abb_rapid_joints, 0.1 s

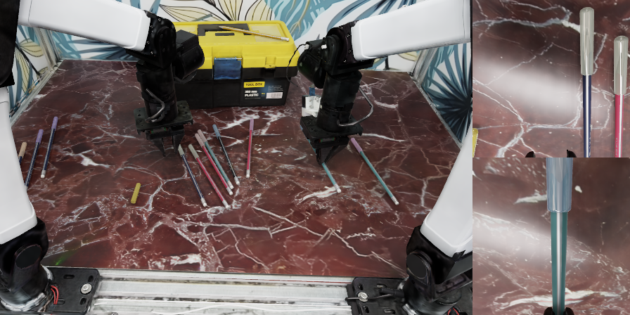R joints 24 98 66 -59 1 10, 269 -188 61, -4 -2 -100, 23 -97 1, 6. L joints -32 103 73 -58 0 -52, 275 128 66, 0 -2 -100, 32 -95 2, 18. Camera -214 -4 534, 71 -1 -70, 2 -100 3
T_ROB_R: MoveAbsJ [23.7,98.4,66.2,-58.6,0.8,10.3], vmax, fine, tool0;
T_ROB_R: g_MoveTo 5.9;
T_ROB_L: MoveAbsJ [-32.2,103.1,73.0,-58.3,0.5,-52.1], vmax, fine, tool0;
T_ROB_L: g_MoveTo 18.3;

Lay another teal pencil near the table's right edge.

T_ROB_R: MoveAbsJ [8.4,94.9,61.2,-55.0,0.2,-5.8], vmax, fine, tool0;
T_ROB_R: g_MoveTo 0.0;
T_ROB_L: MoveAbsJ [-38.4,108.9,74.7,-55.5,-0.2,-64.2], vmax, fine, tool0;
T_ROB_L: g_MoveTo 18.1;
